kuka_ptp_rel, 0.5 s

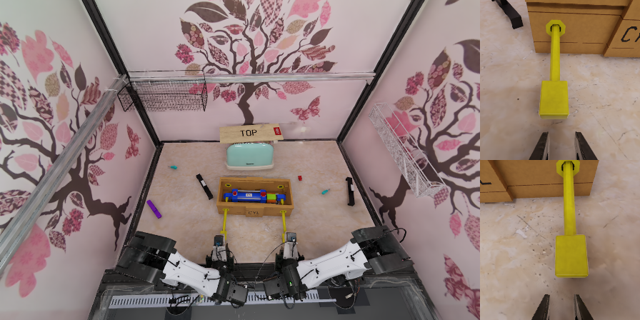R joints 101 90 42 -57 46 112, 83 -106 58, 74 -3 -67, -7 -100 -3, 21. L joints -106 82 29 -53 -56 -112, 100 141 61, 85 -8 -52, -7 -100 5, 21. Camera -128 71 888, 64 -1 -77, -2 -100 -1

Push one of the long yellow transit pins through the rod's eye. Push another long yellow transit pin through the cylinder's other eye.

R: PTP_REL {A1 -0.21, A2 0.18, A3 -0.02, A4 0.00, A5 0.11, A6 -0.18}
R: GRIP(20.1)
L: PTP_REL {A1 0.13, A2 0.56, A3 -0.71, A4 1.78, A5 -0.04, A6 0.51}
L: GRIP(20.4)
